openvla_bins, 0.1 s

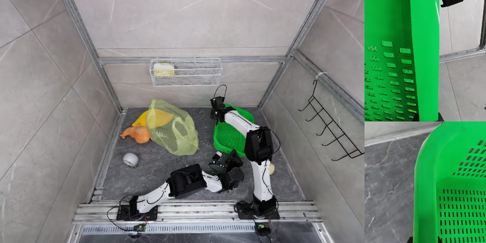R 246 -44 1020, 18 -3 98, 97 20 -17, 16. L 295 176 848, 26 -73 63, 21 -59 -78, 13. Camera 883, 0 -64 -77

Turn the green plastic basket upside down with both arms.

130 121 119 131 118 137 30 128 125 124 131 118 136 0
